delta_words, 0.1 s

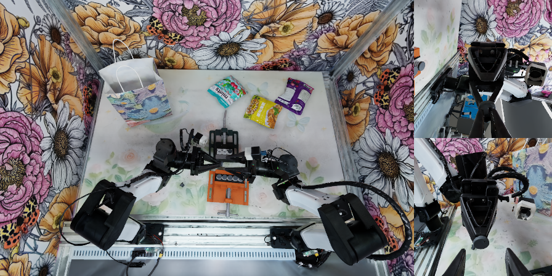R 85 733 180, -99 1 14, 14 21 97, 42. L 42 731 179, 99 5 -9, 7 -97 23, 9. Camera 912, 1 94 35, 100 -1 0

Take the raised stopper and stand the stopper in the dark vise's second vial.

R left 2 up 5 near 2 tipaway 2 tipleft 1 open 1 L up 5 tipaway 2 ccw 1 tipright 2 close 4
